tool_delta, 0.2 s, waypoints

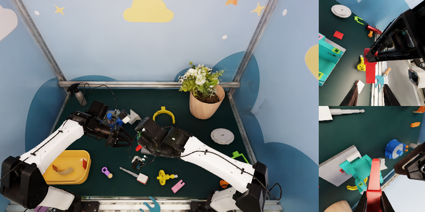R -55 657 340, -39 80 46, -75 -56 34, 20. L -124 658 341, 90 39 -20, 8 -58 -81, 39. Camera 898, 0 77 63, 100 0 0

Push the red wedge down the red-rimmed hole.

R500500500500500500480 L500501519500500500500
